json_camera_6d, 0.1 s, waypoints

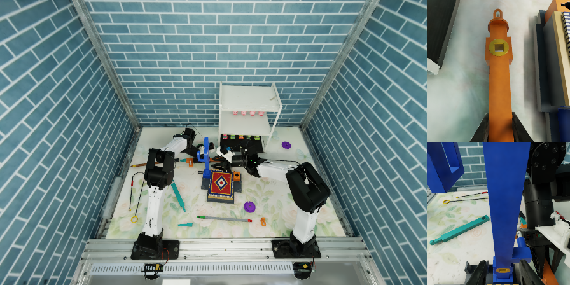R 1 100 875, -96 9 26, 9 -77 63, 37. L -31 102 1027, 71 46 53, 2 74 -67, 22. Camera 892, 0 -63 -78
{"right": {"position": [0.001, 0.100, 0.875], "rotation": [-0.259, -0.629, -0.733, 0.093, -0.772, 0.629], "gripper": 0.037}, "left": {"position": [-0.031, 0.102, 1.027], "rotation": [0.705, -0.491, -0.512, 0.024, 0.738, -0.674], "gripper": 0.022}}

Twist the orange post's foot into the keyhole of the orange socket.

{"right": {"position": [0.002, 0.100, 0.875], "rotation": [-0.257, -0.623, -0.739, 0.087, -0.776, 0.625], "gripper": 0.037}, "left": {"position": [-0.029, 0.084, 1.012], "rotation": [0.688, -0.469, -0.553, 0.024, 0.777, -0.629], "gripper": 0.000}}
